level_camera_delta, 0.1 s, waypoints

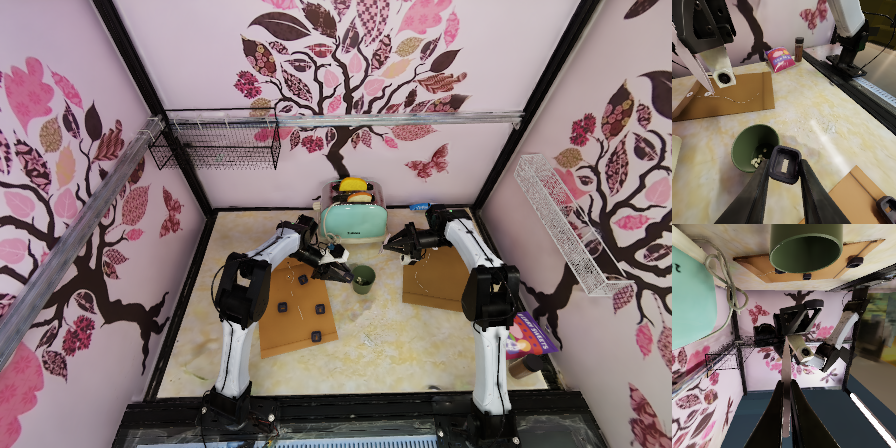R 155 694 511, -98 17 -6, 6 -1 -100, 9. L 24 770 454, 85 44 -28, -33 3 -94, 31. Camera 907, 0 76 65, 100 0 0

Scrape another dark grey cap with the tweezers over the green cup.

R473505485500492497491 L531501515497500498489
